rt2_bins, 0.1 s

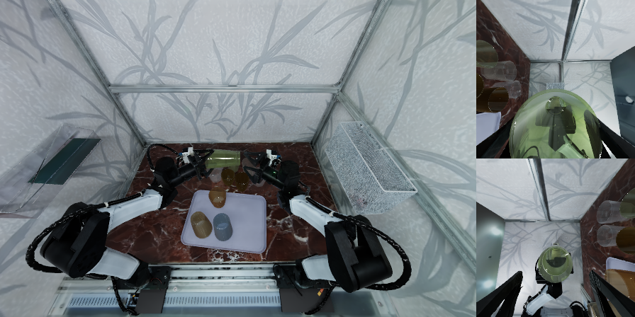R 371 -96 270, 58 81 0, 1 0 -100, 94. L 389 47 271, 59 -81 1, 0 1 100, 82. Camera -48 -59 799, 64 0 -77, 0 -100 0

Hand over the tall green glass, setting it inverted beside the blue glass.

0 130 135 127 128 129 128 0 128 128 128 128 128 128 71
